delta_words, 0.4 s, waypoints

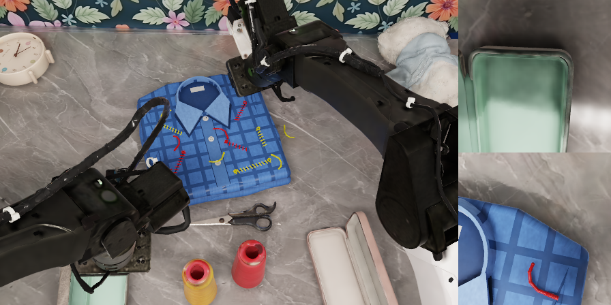R 36 601 534, -26 82 51, 90 1 43, 23. L -170 640 202, -21 96 16, 98 20 8, 0. Camera 702, 1 85 52, 100 -1 0

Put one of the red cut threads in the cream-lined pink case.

R down 14 near 1 tipnear 1 tipright 1 open 1 L right 0 tipaway 0
